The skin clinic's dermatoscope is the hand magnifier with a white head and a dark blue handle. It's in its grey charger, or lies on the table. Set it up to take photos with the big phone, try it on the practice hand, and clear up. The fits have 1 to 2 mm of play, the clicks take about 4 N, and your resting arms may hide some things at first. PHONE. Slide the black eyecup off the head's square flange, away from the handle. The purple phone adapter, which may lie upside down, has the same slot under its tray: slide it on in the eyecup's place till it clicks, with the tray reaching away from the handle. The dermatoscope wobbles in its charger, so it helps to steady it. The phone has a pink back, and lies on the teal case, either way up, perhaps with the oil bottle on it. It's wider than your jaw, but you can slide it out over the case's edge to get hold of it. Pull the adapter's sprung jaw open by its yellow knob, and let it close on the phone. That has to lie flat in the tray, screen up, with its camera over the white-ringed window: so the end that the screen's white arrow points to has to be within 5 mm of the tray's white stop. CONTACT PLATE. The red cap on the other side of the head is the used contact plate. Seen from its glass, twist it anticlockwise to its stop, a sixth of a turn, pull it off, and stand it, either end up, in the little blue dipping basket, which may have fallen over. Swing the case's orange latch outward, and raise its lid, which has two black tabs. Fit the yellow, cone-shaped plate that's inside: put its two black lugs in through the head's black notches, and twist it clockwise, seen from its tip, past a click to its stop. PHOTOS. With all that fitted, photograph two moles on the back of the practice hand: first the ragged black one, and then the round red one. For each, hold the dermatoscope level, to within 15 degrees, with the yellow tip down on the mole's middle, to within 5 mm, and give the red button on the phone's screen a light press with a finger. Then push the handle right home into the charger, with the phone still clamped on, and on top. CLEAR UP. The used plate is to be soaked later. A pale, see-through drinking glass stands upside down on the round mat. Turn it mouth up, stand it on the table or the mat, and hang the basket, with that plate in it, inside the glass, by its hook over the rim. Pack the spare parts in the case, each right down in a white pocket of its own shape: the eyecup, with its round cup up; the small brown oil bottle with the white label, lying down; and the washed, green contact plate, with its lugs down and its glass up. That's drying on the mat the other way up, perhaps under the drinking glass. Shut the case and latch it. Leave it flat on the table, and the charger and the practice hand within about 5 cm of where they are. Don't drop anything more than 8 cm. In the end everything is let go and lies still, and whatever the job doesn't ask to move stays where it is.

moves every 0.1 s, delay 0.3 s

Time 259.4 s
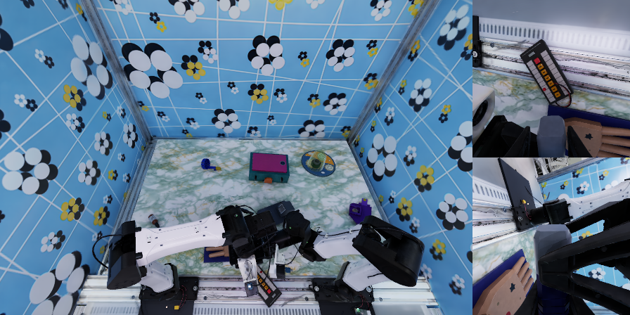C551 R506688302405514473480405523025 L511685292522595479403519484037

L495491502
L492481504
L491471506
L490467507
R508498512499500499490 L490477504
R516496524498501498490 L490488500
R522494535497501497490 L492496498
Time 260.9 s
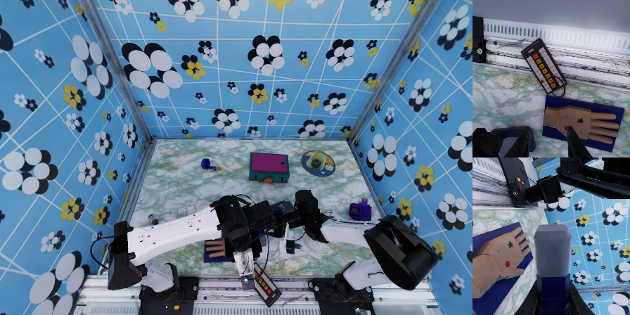C551 R517685322403515480479406528025 L508676294520596479403517485037

R527494500471505488490 L500498499
R523498488468505488490
R520499484466505488490
R518498482466507489490
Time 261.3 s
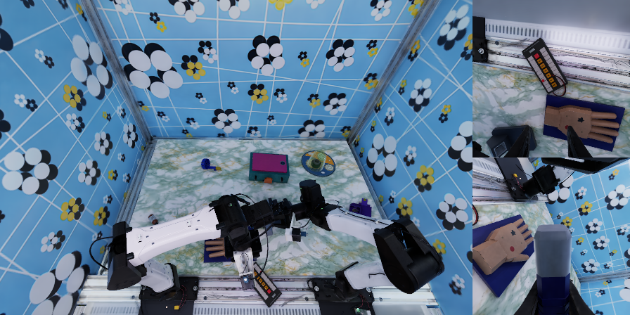C551 R524683328404520483474413542025 L508676294521596479403518485037

R516497484466508489490
R514497485466510488490
R512498487466511488490
R511499487466512488490
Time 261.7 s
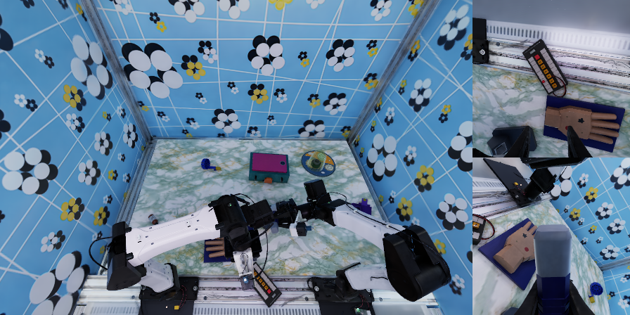C551 R529683326405526484470428563025 L508676294521595479403518485037

R510499487466512488490
R510500487465513488490
R510502487464513487490
R509503487464514487490
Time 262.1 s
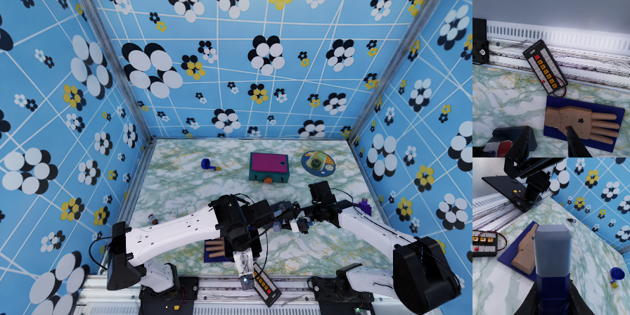C551 R532682324406531486471448580025 L508676294521595479403518485037

R508503487465515488490
R507501488466515488490
R506502487466515489490
R506505486465515488490
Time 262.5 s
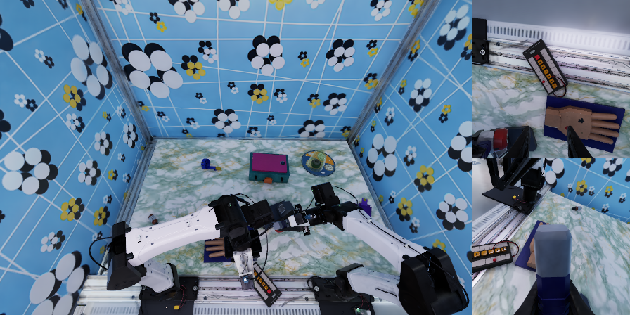C551 R534682322408537489478473594025 L508676294521595479403518485037

R505505486466515488490
R504505485466515489490
R504504486467516489490
R503504488467516489490
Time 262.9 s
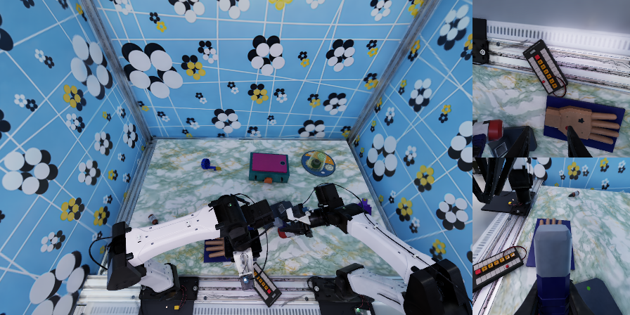C551 R535682321410543493491497600025 L508675294521595479403518485037

R502504488468517489490
R502504489468517489490
R502502491469518490490
R502501492470518490490
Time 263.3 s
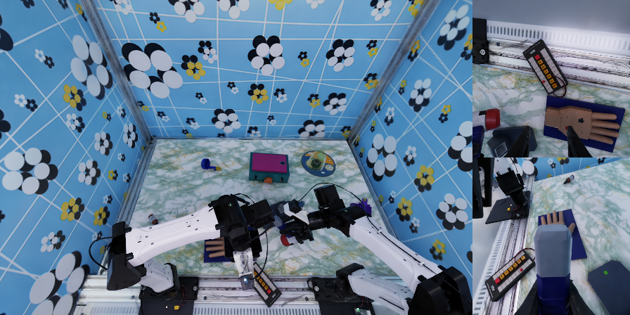C551 R536683320413549495507522597025 L508675294521595479403518485037

R502501493471518490490
R501500493471518490490
R501500494472519490490
R500501495472519490490
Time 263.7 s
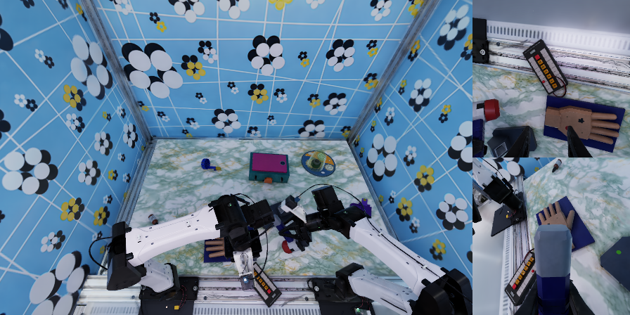C551 R536684319417555496524544586025 L508675294521595479403518485037

R500502496472520490490
R500503498473520489490 L501499506498492498500
R500504499473520489490 L501497513496485497500
R500504499473520489490 L501496518494478495507
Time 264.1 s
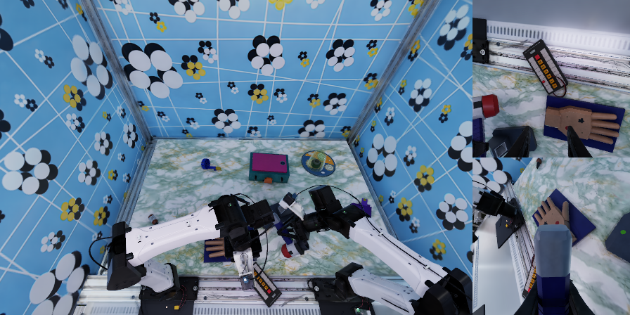C551 R535685319420560497542559569025 L508675294521595479403518485037

R500504498473521489490 L502495518493476494507
R500504499473521489490 L502496517492475494508
R500504499474521489490 L502499516491475495500
R500505501475522489490 L503500516491474495506
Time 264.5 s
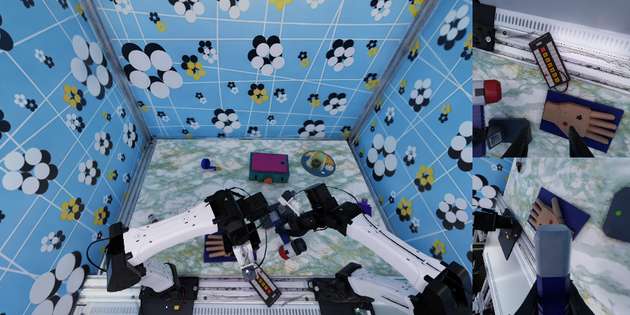C551 R534686321424565497556566550025 L508675298525595479405519474040

R500505502475522489490 L504500516491474495500
R499505503476522489490 L504499517491474494505
R499504504476523489490 L504499518491473494500
R499504503477523489490 L504499519491473493506
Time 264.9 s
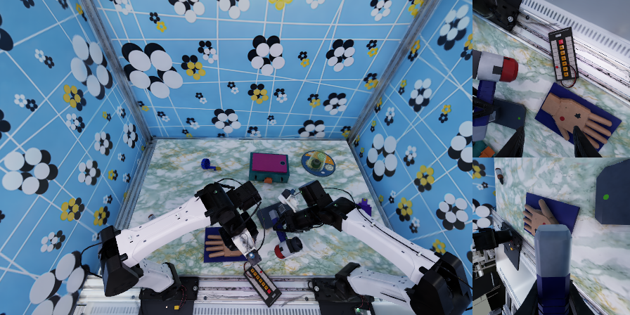C551 R533687323430572497570569520025 L508672305536591482418522447050

R499504503477523489490 L505498519491473493500
R499504504477523489490 L505497519492473493506
R499505504477522488490 L506497520492474493500
R499505504477523488490 L506498520492474493500
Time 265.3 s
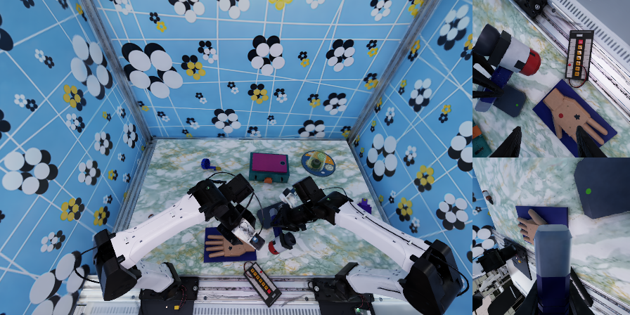C551 R531689326436576497576564491025 L507671311545588486436521426056

R499505504478523488490 L505498521492473493500
R500505505479523488490 L505497522492473493500
R500505506479524487490 L505496523493473492500
R499506507479524487490 L505496524493472492500
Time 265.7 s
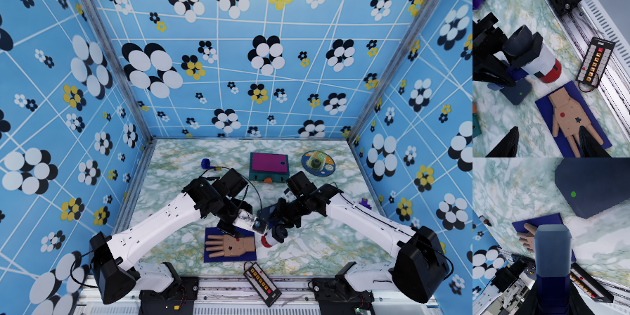C551 R529690331441581495576554464025 L508669317552585492458517411060

R499506507479524486490 L505497524494472492500
R499507507480524486490 L505496525494472493500
R500506507480524486490 L504496527495472493500
R501506505481523486490 L503496528496472494500
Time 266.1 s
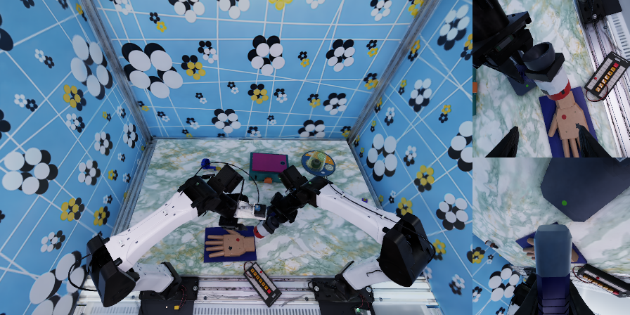C551 R527692336447585494570540440025 L508668323557582499483511402060

R503505502482521487490 L502497527497474494500
R504505498483518488490 L502498524498478495500
R506504493487512490490 L502499519500484496500
R506503493488510491490 L502499517500486497500
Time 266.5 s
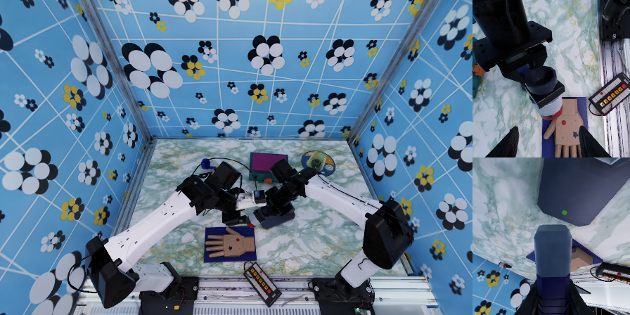C551 R525693342452588493559526424025 L508667328560580506504505400060

R506503493488510491490 L502499517500486497500
R504503495488511491490 L501499519500485497500
R504504496487511490490 L502498521501484497500
R506504494488510491490 L502498520502486497500
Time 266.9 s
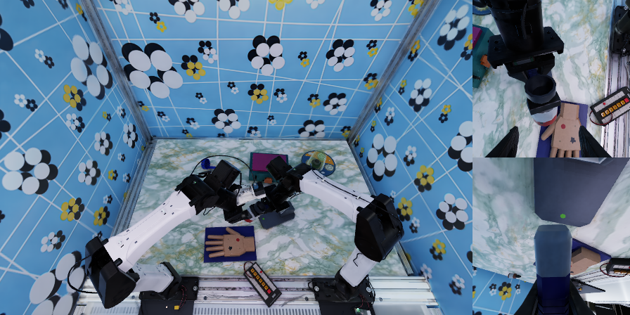C551 R524694345457590491548515413025 L509666332561578512521499402060

R507503492490507492490 L503499517503489497500
R509502489492504493490 L503499515503493498500
R509500489493502494490 L503500513504495498500
R508500489494502494490 L503500512504496499500
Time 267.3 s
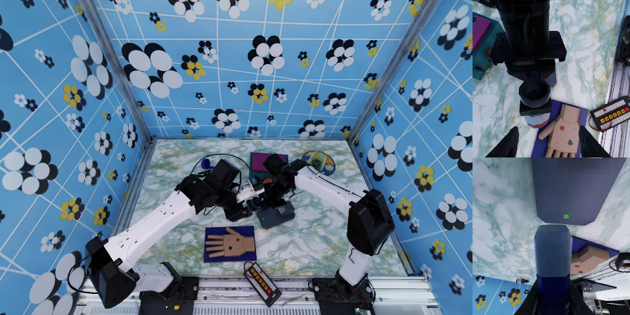C551 R523695347458590490540508409025 L508665334560578516532496405060

R508501489494501494490 L503500511504496499500
R508501490495501495490 L503500511504496499500
R506502491496500496490 L503501510504497499500
R504501493497500497490 L502502507503498499500
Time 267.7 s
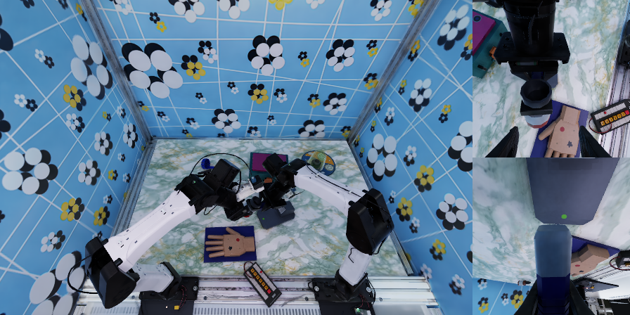C551 R523695347460591489538506408025 L508665335560578518534495406060

R502501495 L501503503
R500500497 L501503501
hold
hold
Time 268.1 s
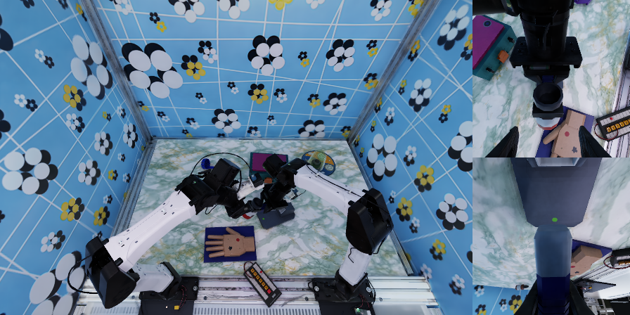C551 R525695345463592486537501407025 L509665337561576522537498407060

hold
hold
hold
hold
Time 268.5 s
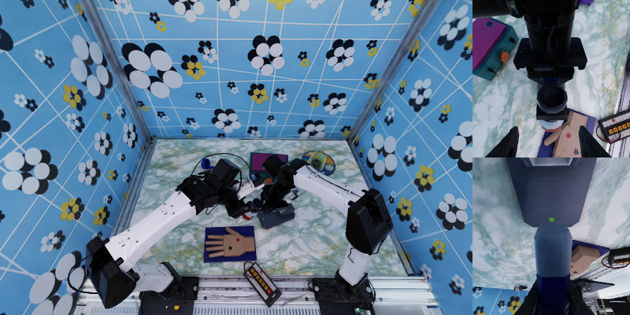C551 R525695344464592485538500407025 L509665338561576523537499407060

L508508501500501501500
L515515504500501502500
L517517506
L517517506
L514512506502500501500
L513508506
L512507506
L509505505
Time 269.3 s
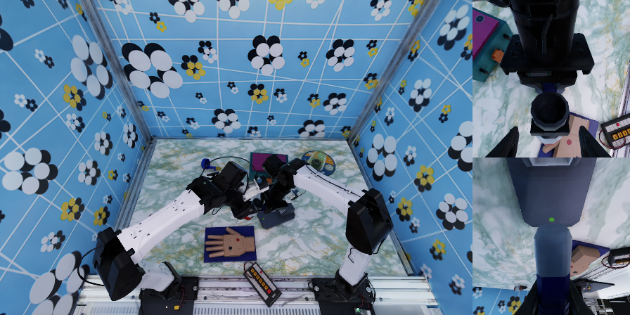C551 R525695344464592485538500407025 L513671339559578522536498407060

L507505503
L507505502
L507507502
L508508503
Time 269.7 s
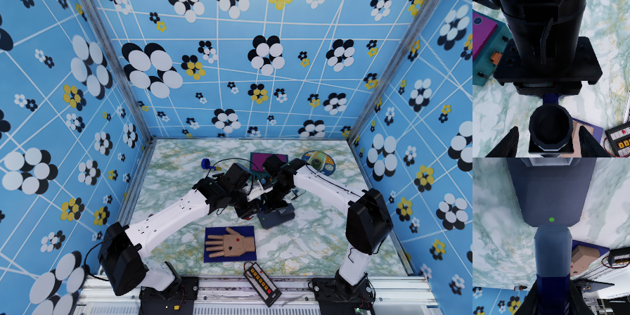C551 R525695344464592485538500407025 L516673341559578523536500407060

L507506503
L505503502
L504501500
L503500500
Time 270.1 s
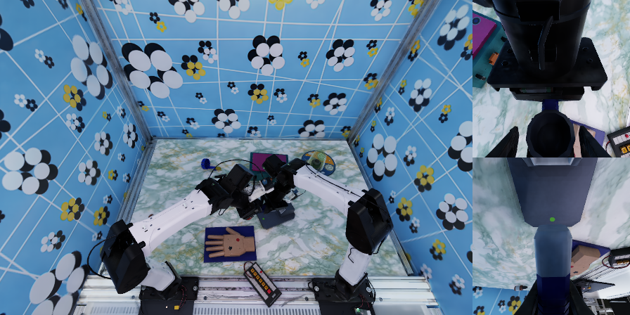C551 R525695344463592485538500407025 L517675341558578523536500407060

L502501499
L502501500
hold
L501501500500500500460
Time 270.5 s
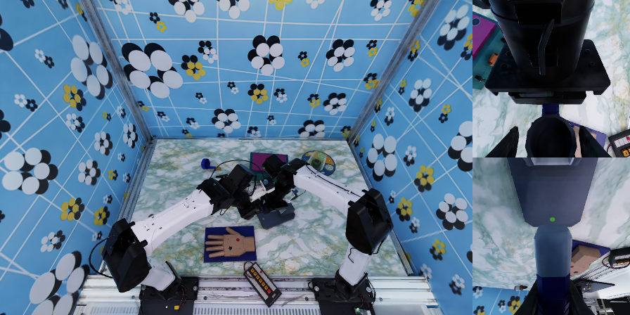C551 R525695345463592485538500407025 L518676342559578523536500407060

L500500500500500500460
L500500500500500500460
L500500500500500500460
L500500500500500500460
L500500500500500500460
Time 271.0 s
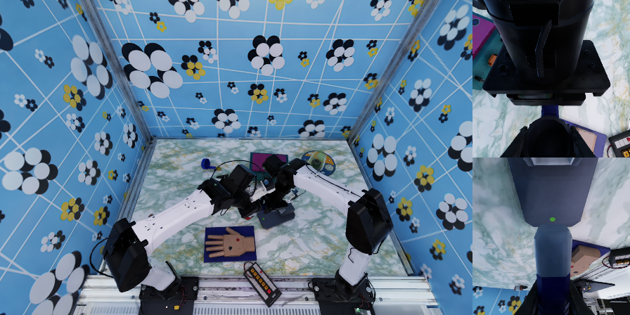C551 R525695345463592485538500407025 L519676342559578523536500407042

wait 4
L496498498
L492495497
L484490493
L476485490
L469479485
R503501501 L463476483
R504502501 L460474492500503498490
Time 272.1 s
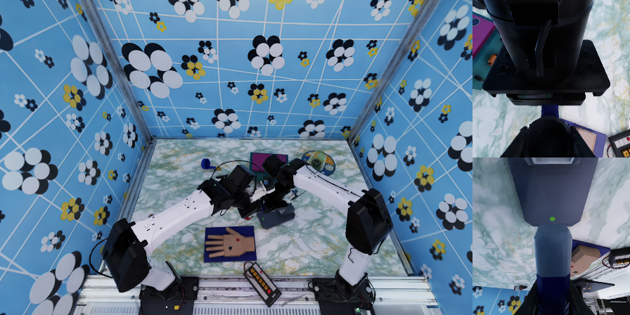C551 R524695344463592485538501408025 L518676341559577524537500407042

R504502500 L460473503500506496490
R504502500 L464474509500508494490
R503502499 L479482515501514489490
R502502498 L494486521503519483490
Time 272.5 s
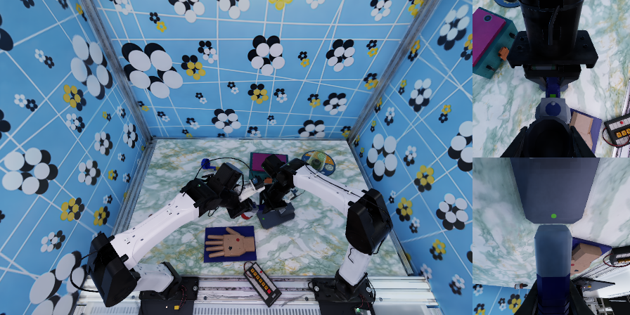C551 R524695344463592486538501408025 L507669340559577525539501408042

R502501498 L511502520504520481490
R502501498 L524513517505519482490
R502501498 L531519512506517482490
R501501499 L525509506506514486490
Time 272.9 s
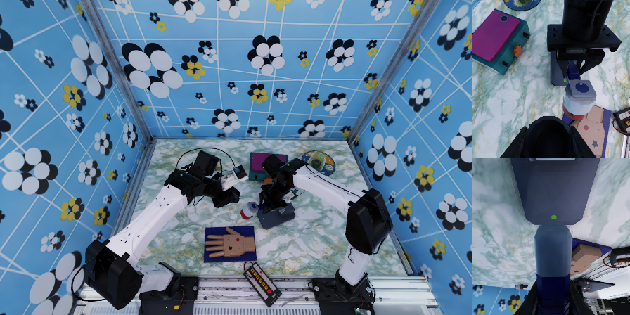C551 R524695345463592486538501407025 L498668348565572522535497406042

L522510509506512486490
L521512510507511486490
L521523512506511485490
L516517507504509488490
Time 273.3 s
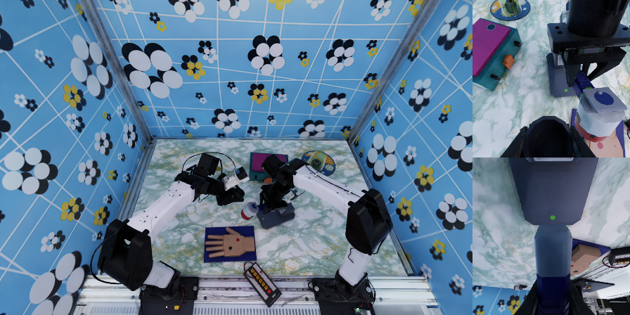C551 R524695344463592485538501408025 L503678353575564515524494403042

R501503500 L513515510505510487490
R503506501 L511514512507510485490
R503508502 L509524514507511484490
R501505504 L506519508505509488490
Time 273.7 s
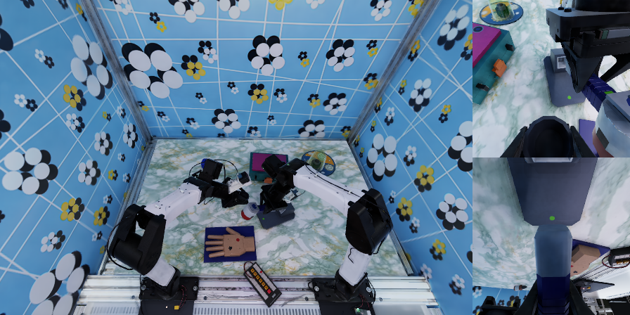C551 R524695344464592485538500408025 L508688356581558510517493402042

R499505505 L503515509506510487490
R499506505 L501511512507511485490
R500507505 L498518513506511485490
R500505506 L498518509504510487490
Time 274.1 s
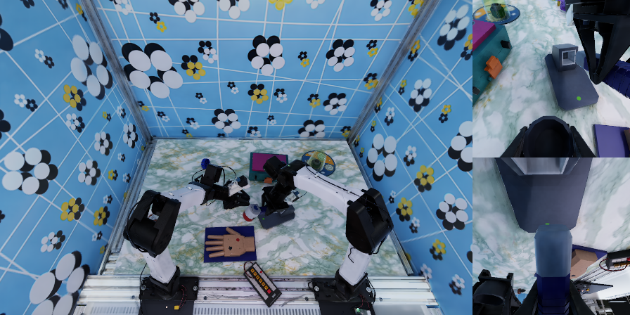C551 R526698344465592484538498407025 L510699359586551506512492401042

R500504506 L500510505506509489490
R500504506 L502503503507508489490
R501505505 L501502503506507490490
R500504505 L499503501504506492490
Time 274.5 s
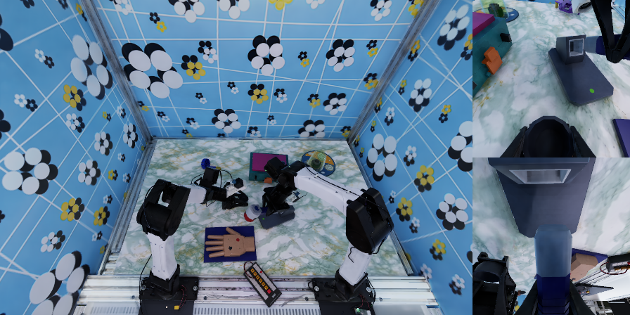C551 R527699344465592484538499407025 L508708363590544503506493400042

R500503505 L498503500502506493490
R499502504 L499500499502506494490
R500503505 L499501499501505494490
R501505504 L500500499501504495490
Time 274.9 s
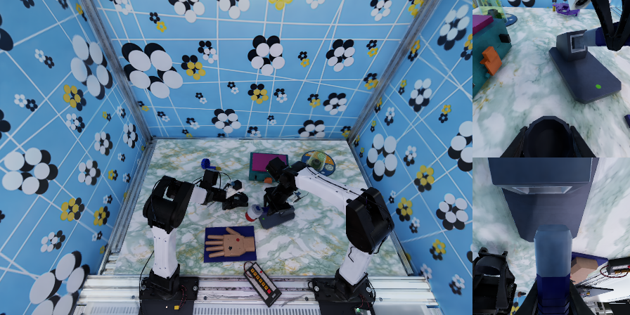C551 R529701345465592484538499407025 L509712365592539501503497400042

R502505505 L500500500502504495490
R502505505 L500500500501504495490
R500503504 L499499499501504496490
R498502504 L499497499500503496490
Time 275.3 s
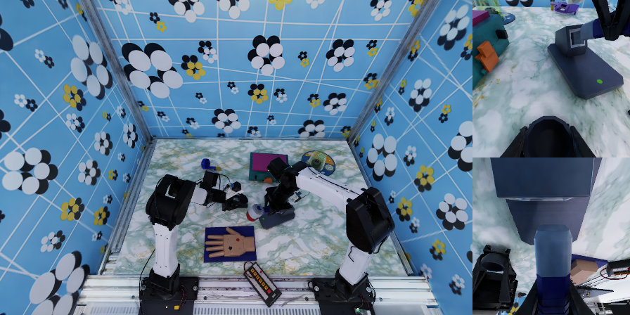C551 R530701345465592485538499407025 L508714365592538500502497400042

R497502503 L499497498500503497490
R496501503 L499497498499503497490
R496501502 L499497498499503497521
R497501502 L499497498499503497521
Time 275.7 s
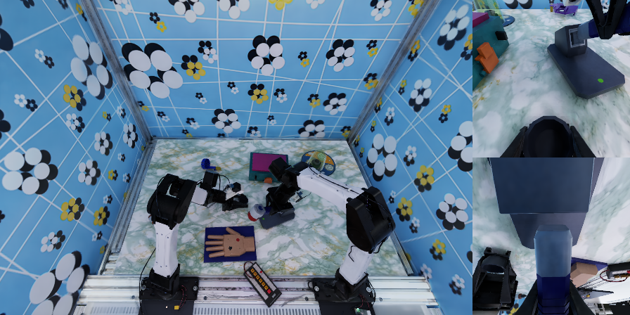C551 R531702346465592485538499407025 L509715365593537500501498400042

R497501502 L499497499499502497519
R497501501 L499497499
R498500500 L500497500
L501498500
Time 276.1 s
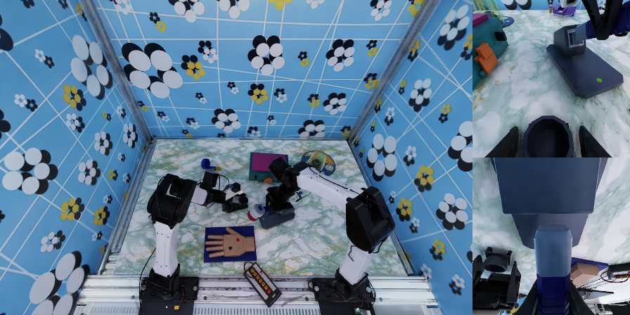C551 R531702346464592485538500408025 L508715365593536499500498400061

hold
hold
hold
hold
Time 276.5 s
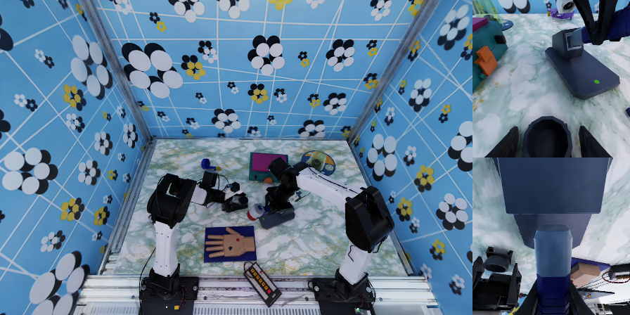C551 R530703347464592485538500408025 L508714364594534498498498400061

R501502500
R502504501
R503506501
R504506503500500499490
R506506504
R507506505
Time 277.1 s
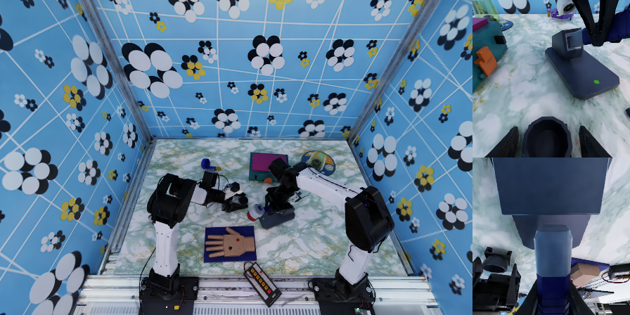C551 R531703346463592485538500408025 L508714364594534498498498400061

R506504504
R507505503
R507505503
R506505502
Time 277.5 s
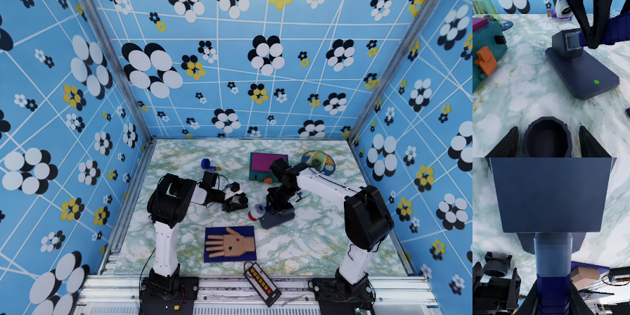C551 R532705347464592485538500407025 L508714364594534498498498400061

R504503502
R502502501
R501502500
R501502501
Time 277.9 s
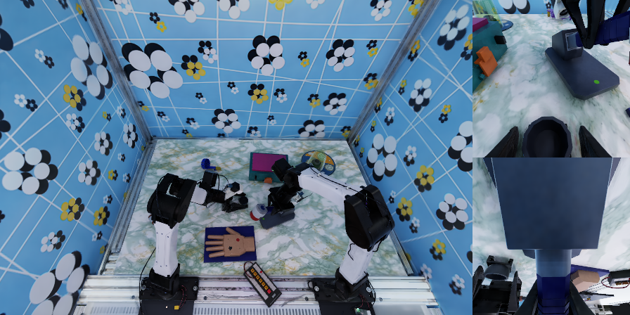C551 R534705348464592485538500407025 L508714364594534498498498400061

R501502500
R501502501
R501502500
R501502500
R501502500
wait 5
R506504502
R509506504
R510506504
R509505503
R507504502
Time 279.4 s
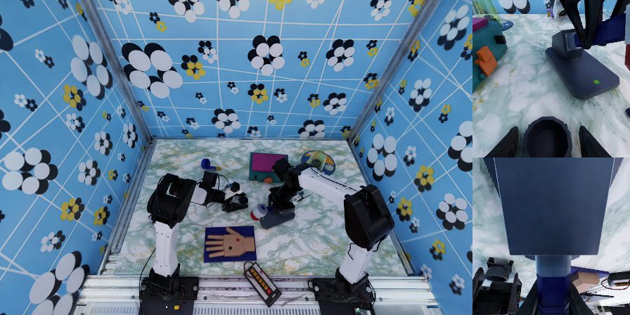C551 R535706348464592485538500408025 L508714364594534498498498400061

R506503502
R505502501
R505502501
R505502501
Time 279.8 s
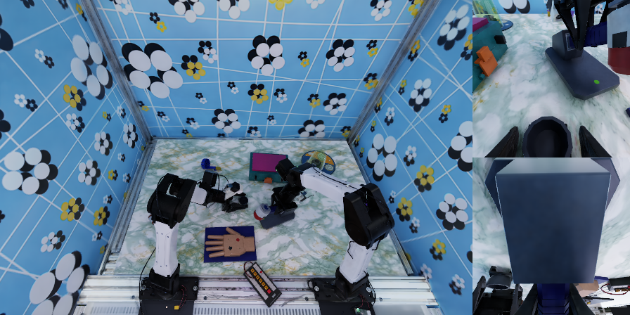C551 R538708350464592485538499407025 L508714365594534498498498400061

R505502501
R503501500
R502501500
R503501500
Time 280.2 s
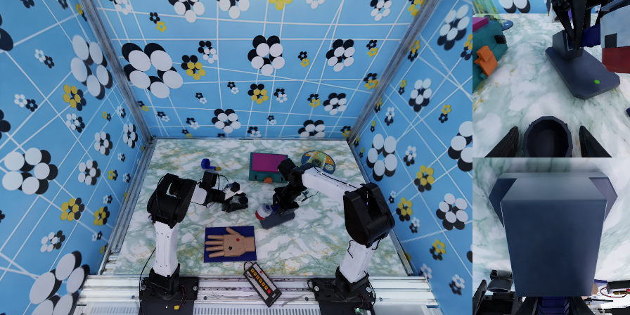C551 R539709350464592485538500408025 L508714365594534498499498400061

R502501500
R502501500
R502501500
R502501500
R502501500
R502501500
R502501500
R502501500
